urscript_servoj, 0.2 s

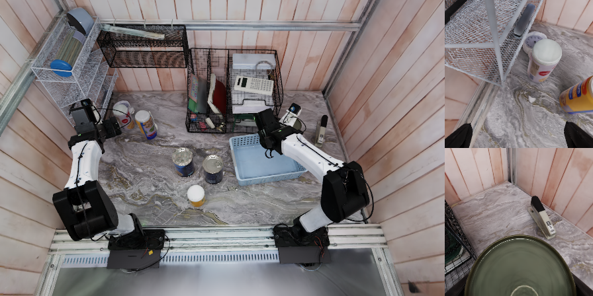R joints 26 86 62 -33 56 49, 366 -280 198, 63 -61 -47, -68 -73 4, 75. L joints 21 78 60 -23 1 0, 376 444 197, 71 26 -66, 35 -94 0, 87. Camera -189 0 948, 53 -2 -85, -2 -100 1
servoj([0.4571, 1.4958, 1.0894, -0.5715, 0.9831, 0.8485]) # right
rq_move(34) # right
servoj([0.3636, 1.3648, 1.0551, -0.4020, 0.0129, -0.0057]) # left
rq_move(0) # left

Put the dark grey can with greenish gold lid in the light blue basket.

servoj([0.4579, 1.5020, 1.0691, -0.5154, 0.9858, 0.8454]) # right
rq_move(83) # right
